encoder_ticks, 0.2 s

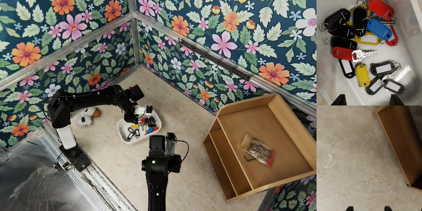R joints 42 83 76 -63 30 6, 292 -155 214, 55 -17 -82, 38 -82 43, 33. L joints -17 101 80 -56 8 29, 353 172 117, 17 -19 -97, -73 -68 1, 43. Camera 60 -259 1010, 41 37 -83, 67 -74 0
2528,2987,2918,1335,2387,2112,33,1850,3199,2959,1414,2141,2375,43

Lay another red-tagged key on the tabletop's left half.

2528,2987,2918,1335,2387,2112,34,1815,3176,2920,1485,2061,2090,40
